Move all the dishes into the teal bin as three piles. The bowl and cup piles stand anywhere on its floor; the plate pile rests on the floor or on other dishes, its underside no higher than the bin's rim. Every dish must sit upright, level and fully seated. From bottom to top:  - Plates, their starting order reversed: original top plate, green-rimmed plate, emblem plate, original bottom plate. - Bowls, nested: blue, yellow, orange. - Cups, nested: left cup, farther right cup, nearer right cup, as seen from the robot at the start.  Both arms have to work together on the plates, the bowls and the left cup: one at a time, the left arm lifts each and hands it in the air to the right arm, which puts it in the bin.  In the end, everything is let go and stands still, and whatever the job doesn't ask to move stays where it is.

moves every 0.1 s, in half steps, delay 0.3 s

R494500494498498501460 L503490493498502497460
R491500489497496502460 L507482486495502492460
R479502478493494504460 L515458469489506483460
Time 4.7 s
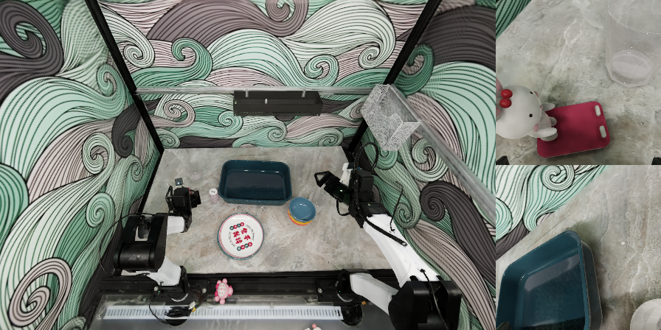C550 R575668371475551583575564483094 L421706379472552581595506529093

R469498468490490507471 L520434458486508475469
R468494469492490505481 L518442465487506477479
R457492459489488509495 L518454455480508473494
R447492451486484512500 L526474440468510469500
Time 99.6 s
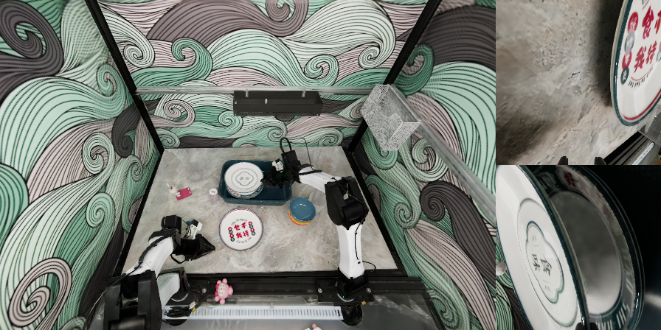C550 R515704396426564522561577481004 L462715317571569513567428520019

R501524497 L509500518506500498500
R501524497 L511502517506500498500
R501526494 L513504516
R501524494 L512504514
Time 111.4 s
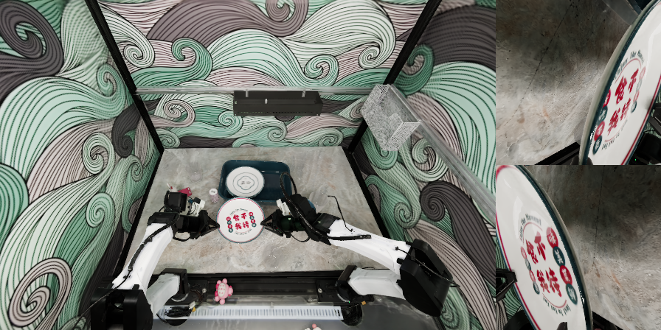C550 R513689333426563523560577480025 L469690332574565521561424521004

R500500500501500502476
R500500500501500502476
R502502499500500500491
hold
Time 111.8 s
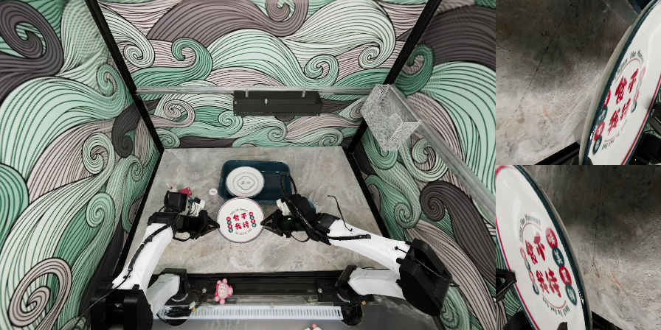C550 R513690333426563523560577480017 L469690332574565521561424521004

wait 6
L499500498500500500516
L499500498500500500516
L499500498500500500513
R497492502
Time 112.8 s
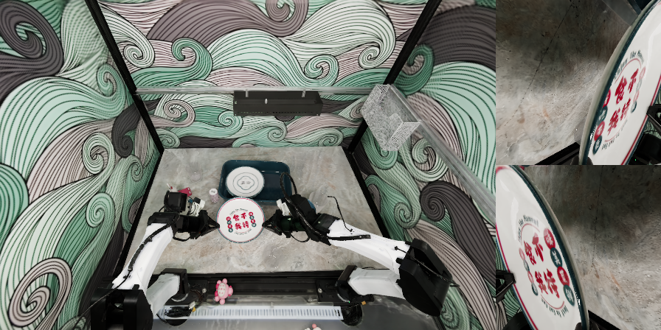C550 R513690333426563523560577480004 L469690332573565521561424521005

R495490503
R495490503
R495490503 L490494495
R495490503 L480484491
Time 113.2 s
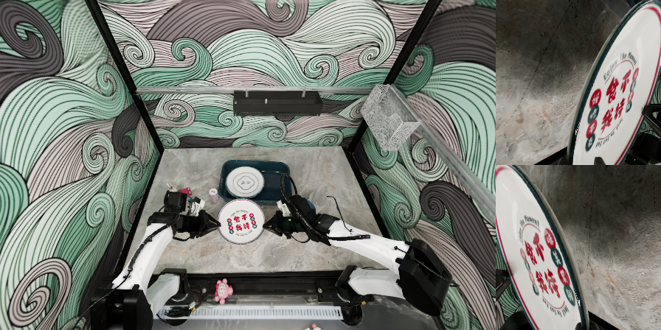C550 R514691332427565522561576479004 L469690332574564521561423521019

R495490515 L484462494506504506500
R496490527 L495446492510510512500
R497490547 L527446497516516521512
R496486567 L550460500516518528512
R496484567 L553480504511512528507
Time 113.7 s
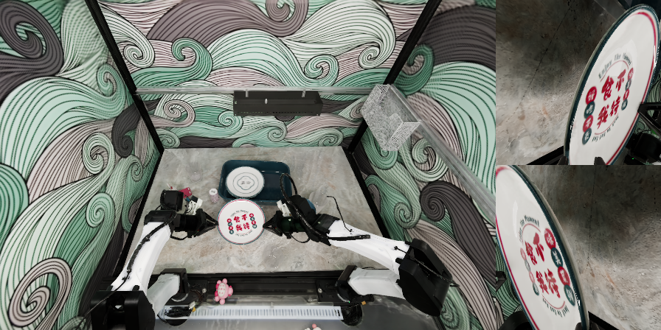C550 R514691332427565522561576480004 L467686332573564522561423520019

R495484570 L546490520512502530500
R495488573499494503497 L543494536515498531500
R497490583499494503497 L547494543520498530500
R499492587498494501497 L551496545524498530500
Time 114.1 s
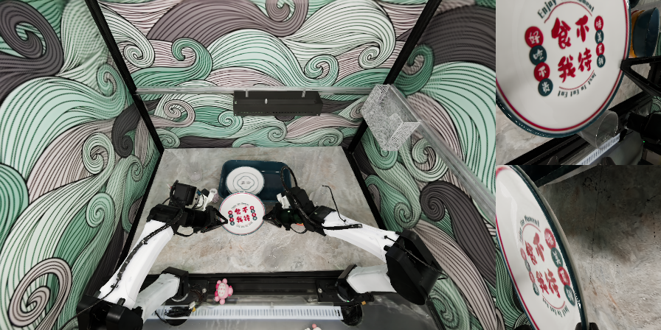C550 R514691340428565524561576479004 L476677330571568517569427503030

R501494583497492502497 L551500545526498529500
R500494581497492502497 L552504547526498529500
R500498550495492503497 L532502546521494522500
R500498548494492502497 L534502545523494521500
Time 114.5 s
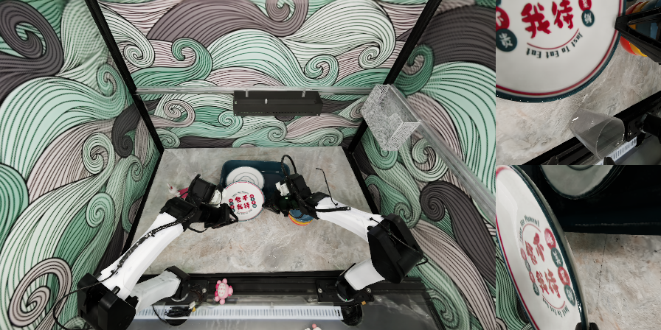C550 R514690356428564525561576480004 L486676331562577516578439492031

R501500552494492502497 L540500543525498520500
R500498574494494502497 L553502544527502523500
R504500554494496502497 L541502538523500516500
R505502552492496503497 L538502540524500518500
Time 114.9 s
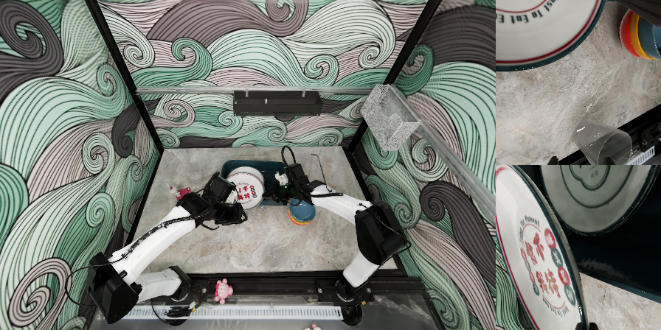C550 R514690368428565524562576481004 L494677334554582519584448484031

R503502553489494502497 L543500541528502520500
R501500571491494504497 L556498542530506524500
R504506576492494503497 L568504542531510530500
R509510568491496501497 L570506545534510533500
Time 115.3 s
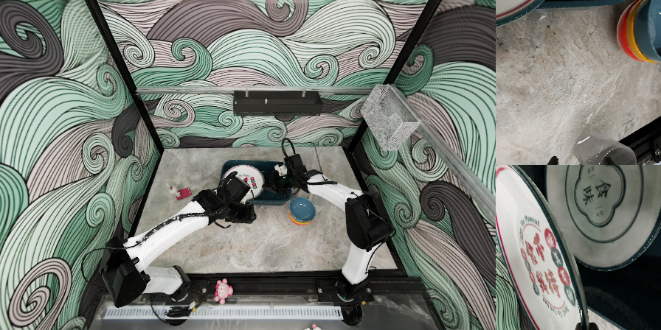C550 R515690379428565525562576481004 L502677336548585522587457476031

R504510543489494502497 L551506541530508528500
R503516519488494503497 L548510538530508531500
R501518502488494503497 L543510536531508532500
R501518497488494503497 L546506537530508531500
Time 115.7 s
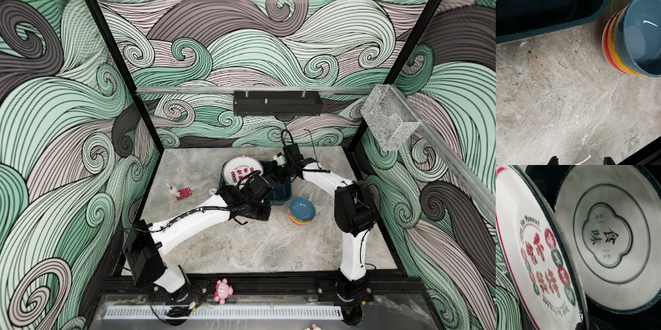C550 R515690394428565525562576482004 L516677340541587527588469464031

R501514497491496504497 L538514533527508530500
R501506497492496505497 L524516530523504528500
R502502496492498505497 L519514528523502524500
R501502497492498505497 L512512526521502522500
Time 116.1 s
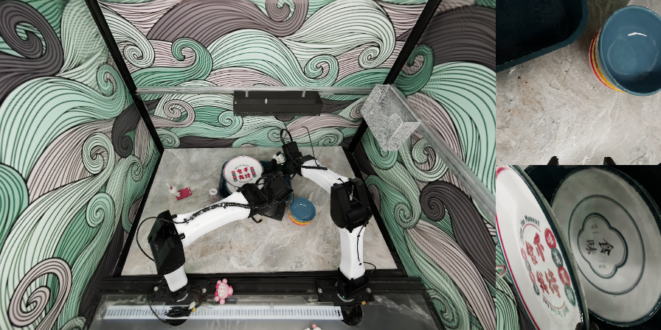C550 R515692396428566523563575482004 L526678343534588533588483455031

R501502497493498504497 L510510522518502520500
R499502496492498505497 L505508523515500516500
R501502494493498504497 L501512521514498515500
R499502496495498503497 L498518518514498515500
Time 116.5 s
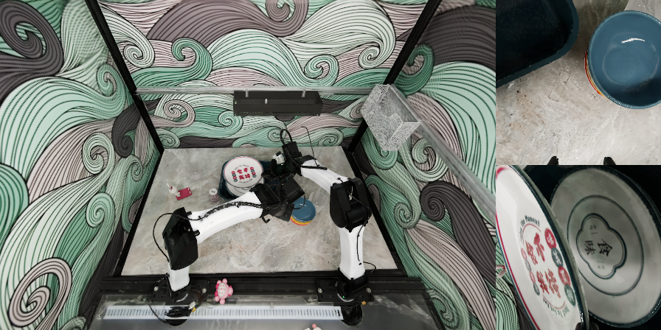C550 R515692396428566523563575482004 L531679344529588537586492450031

L499522517513498513500
L502522518513498513500
L502516518514498510500
L500510519513496508500
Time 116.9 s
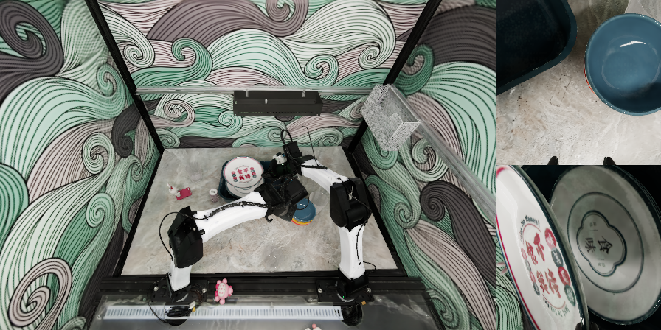C550 R516692396427565521562576480004 L533680345527588539586497449031

L499504517513496506500
L500502519512496504500
L499504517512496504500
L499504517510496505500
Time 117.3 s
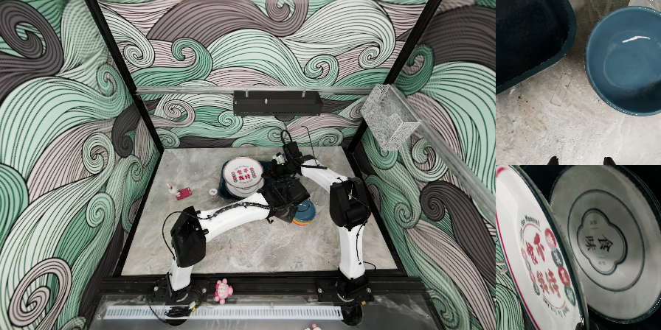C550 R515693396426565520562576480004 L533683345525589539585499448031

L498504516510496505500
L498506511508498505500
L498502508
L499500503
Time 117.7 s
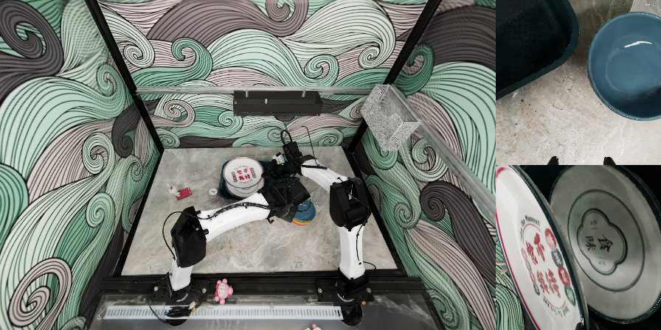C550 R515693396426565520562576480004 L533682346524588541586500448031

hold
hold
L498502497
L498502497
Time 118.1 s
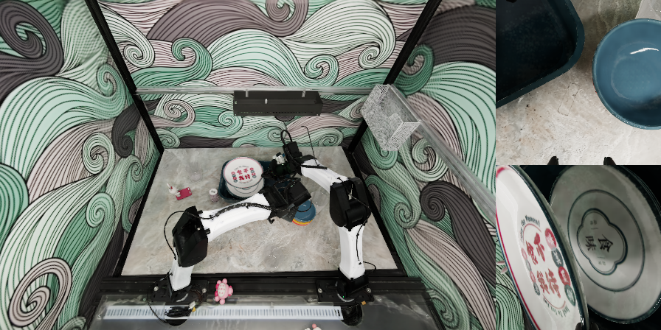C550 R515693396426565520562576480004 L533683348522587544586504449031

L498502497
L498502497
L497502499
L499502498
L497502499
L499502498
L499502498
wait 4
R504516499498502501497
R507530500499504503497
R506550498
R507566496
R504562499
R504550502
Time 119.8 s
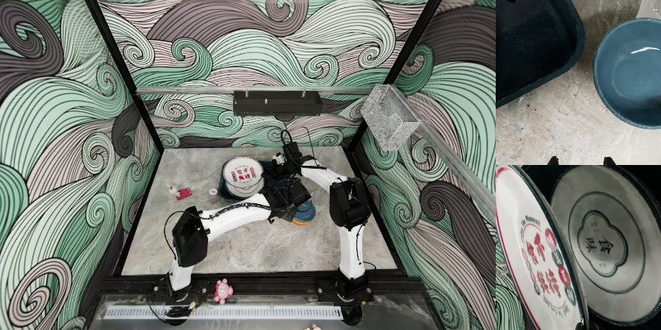C550 R515694396426564521561577480004 L533683348522587544586504449031

R504542502
R504536499
R504536499
R505538497
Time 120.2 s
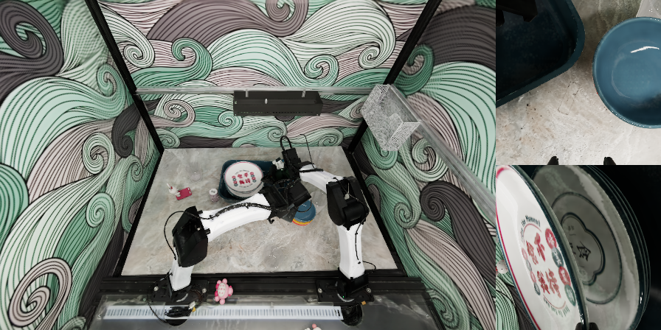C550 R516702396426564521561577479004 L533683348522587544586504449031

R505536497
R507534496
R507534496
R506532494
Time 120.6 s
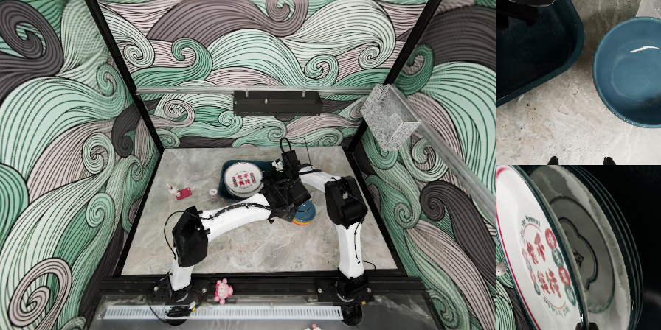C550 R515704396426564522560577480004 L533683347522587544586504449031

R506528494
R507524493
R506520494
R507518493
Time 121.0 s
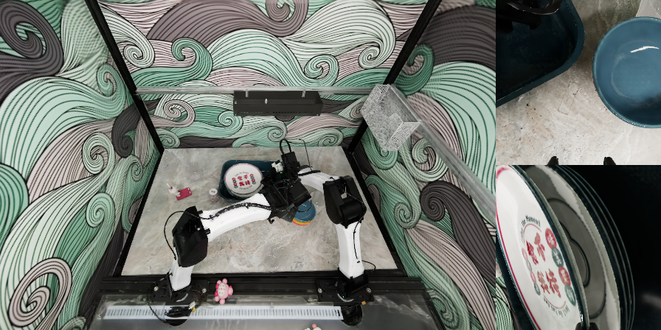C550 R515707396426564522560577480004 L533683347522587544586504449031

R507518493
R507520493
R506516494
R502510496
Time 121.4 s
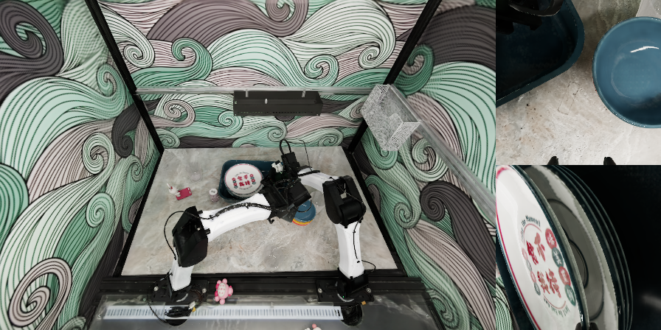C550 R515707396426563522560577480004 L533683347522587544586504449031

R501504497
hold
hold
hold
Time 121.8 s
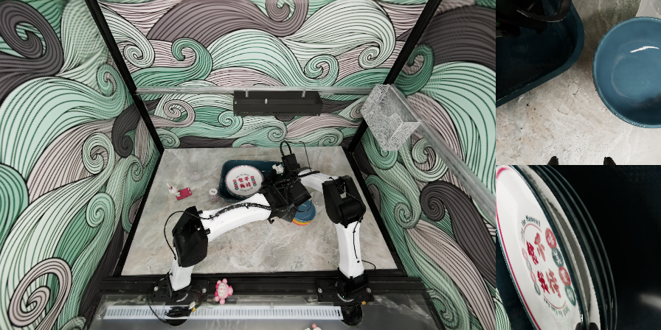C550 R516710396426564521561577479004 L533683347522587544586504449031

hold
R500498500500500500514
R499498498500500500508
R499500498500500500505
R505506497
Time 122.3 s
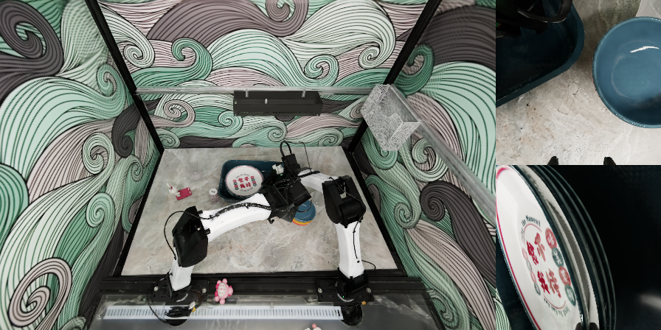C550 R516710396426564521560577479005 L533683347522587544586504449031

R505506497
R505506497
R503506498
R511496495
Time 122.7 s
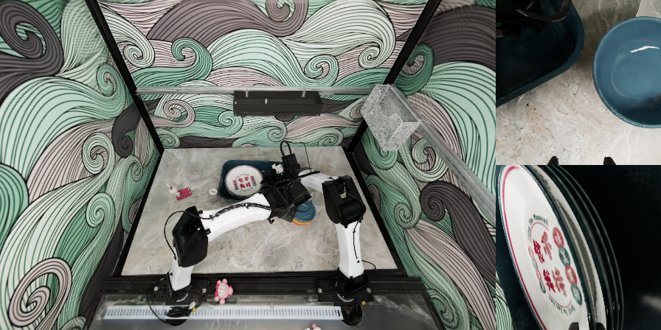C550 R516709396425562521559578480012 L533683347522587544586504449031

R520488494
R528472491
R534454490
R534428490
R523402492
R510396493506496498500
R520392494511494495520
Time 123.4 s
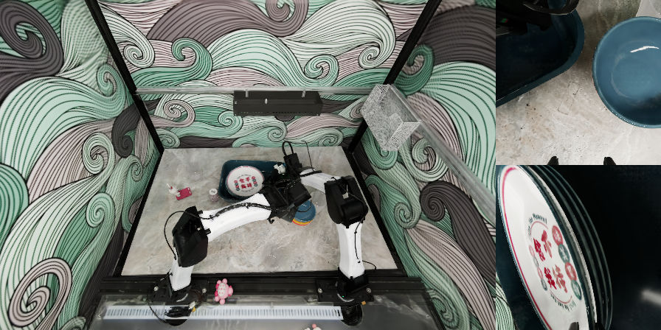C550 R519708395426564521560577477011 L533683347522587544586504449031

R538398489513492491520
R554406484513490487511
R572418482515488483500
R578430477518484476500
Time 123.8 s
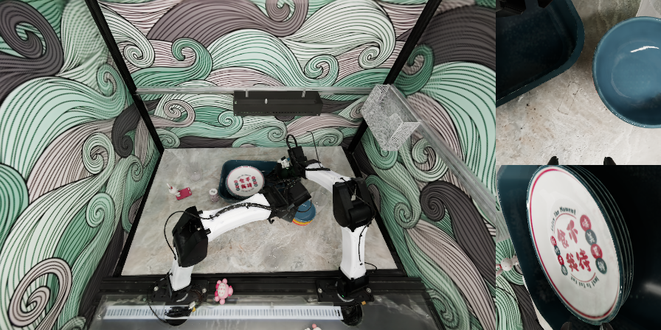C550 R522696394427565521561576477025 L533683347522587544586504449031

R586442470519484474500
R560458475515486479500
R562458474516486477500 L506504506
R567454475520484475500 L513506513
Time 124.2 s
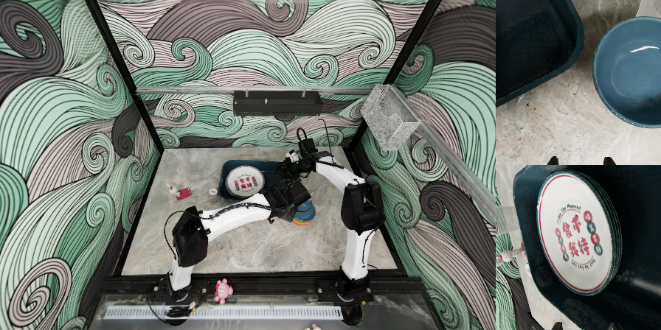C550 R532686393430568522567573484031 L533683347522587544586504449031

R582448475522482471500 L519508518
R565450482519486478500 L517500515
R566450476520484475500 L529498526
R568456465519482474500 L541500540
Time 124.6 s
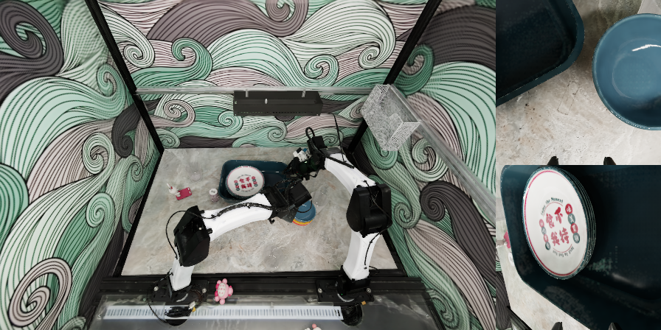C550 R542683390436574521574567491031 L534685348521588543586505449031

R572456460519482471500 L547506550
R574454449523480466500 L535512546
R576456441525478462500 L523510540
R556468447520480468500 L516498528
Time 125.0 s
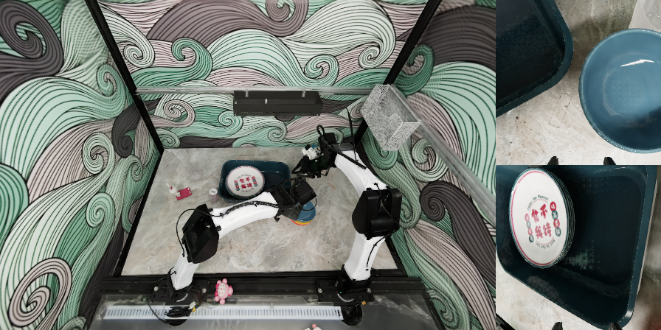C550 R552678387442578523581559500031 L540686351522587544585504448031

R549484432518480465500 L506490517
R546498424518478462500 L500488512
R537502435513482468500 L498488508
R533492440517482467500 L499488510
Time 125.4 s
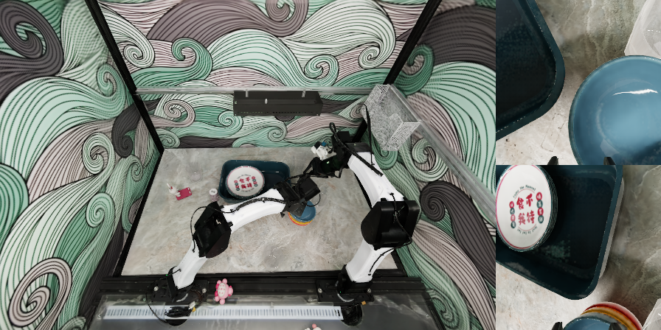C550 R561671382450582529587548512031 L544690356522587544585505448031

R530494447520484468500 L499488510
R528504441515486469500 L499490510
R528498451516486470500 L498492508
R522494464517488475500 L497498507
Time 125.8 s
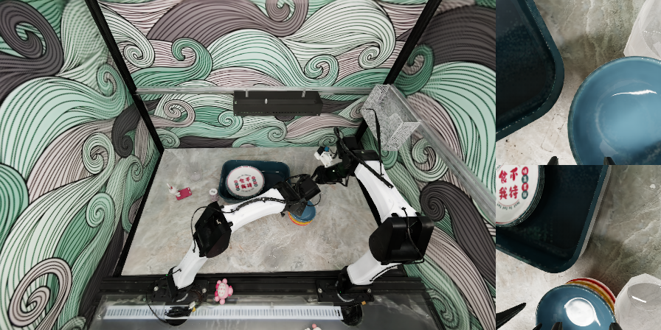C550 R567670371461586531591533524031 L544689356522587543585505448031

R516498470514488477500
R512500475511490481500
R510498479510490482500
R509498485507492486500
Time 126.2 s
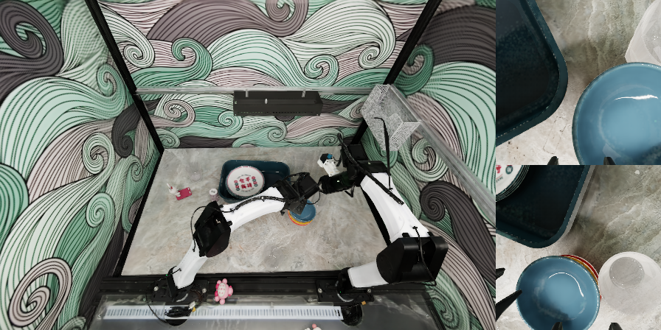C550 R570670362469588535593521530031 L544688357522587544586504449031

R507496486507494486500
R508498483508494487500
R507498481507494486500
R507498486507494488500
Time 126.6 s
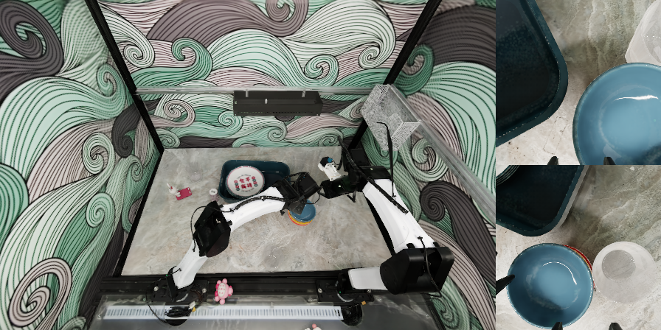C550 R571670359473589537593514534031 L544688357522587544586504448031

R506496494505496492500
R503500498503496493500
R503500498501498494500
R503500498501498494500
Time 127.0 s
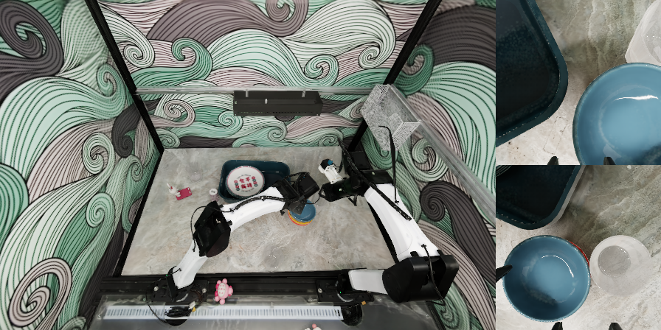C550 R572670357475589539593509536031 L544688357522587544586504448031

hold
hold
hold
hold
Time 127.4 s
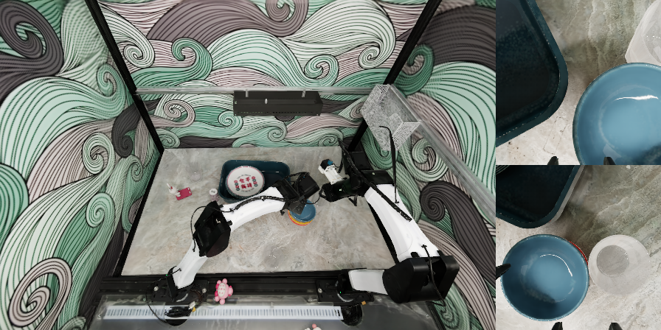C550 R572670357476589540593508537031 L544688357522587544586504448031

hold
hold
hold
hold
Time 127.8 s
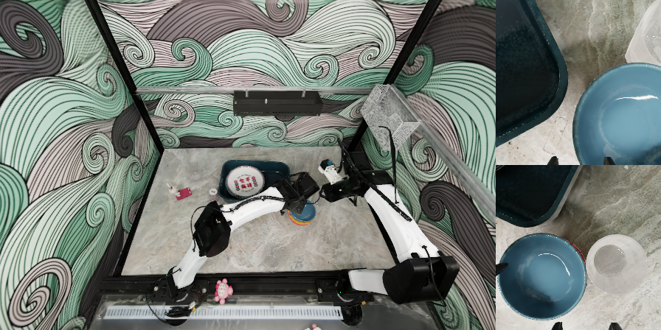C550 R572670356477589540592507538031 L544688357522587544586504448031

L501508504501500497500
L500516512501500494500
L501526516503500493500
L498532518503500493500
L499524517505500492500
L504512514506500491500
L508506512505500492500
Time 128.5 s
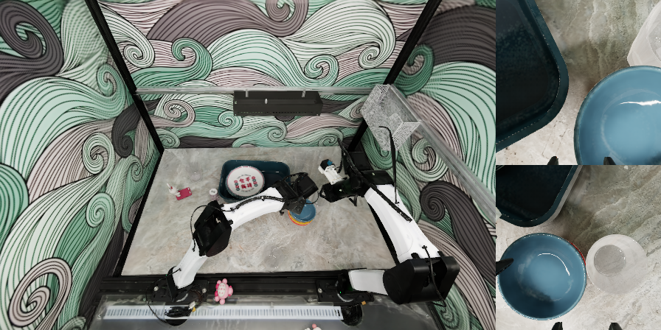C550 R573670356477589540592506538031 L544692359523587544586503449031

L507504510505500492500
L505504508503500493500
L503512508
L500516507
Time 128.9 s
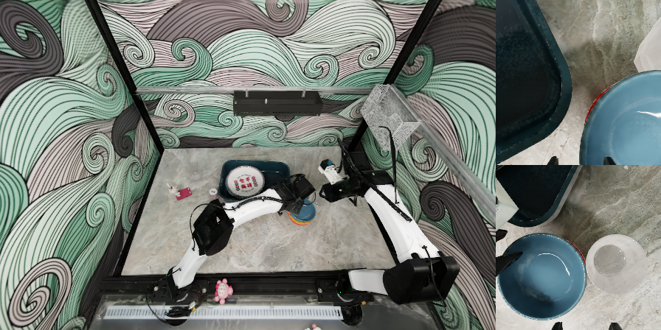C550 R573670356477589540592506538031 L544695361525586545586502449031

L501516504
L497518502
L498516501
L497516499
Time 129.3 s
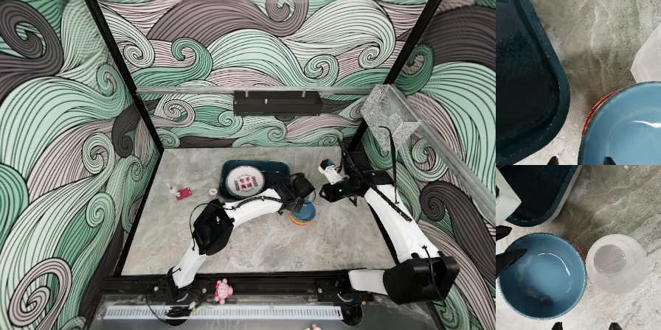C550 R573670356477589540592506538031 L545695362527585546586501449031

L496518501
L496518501
L497514499
L499508498
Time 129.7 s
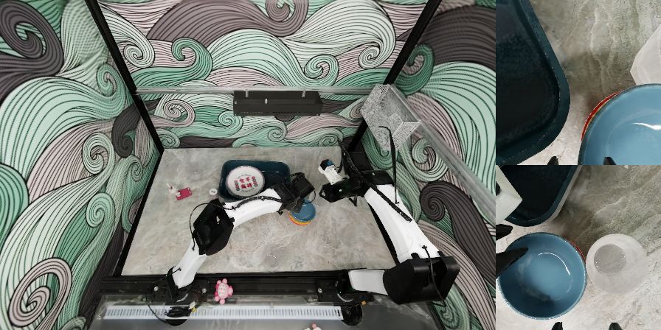C550 R573670356477589540592506538031 L545695362527584546586500449031

L500504500
hold
hold
hold
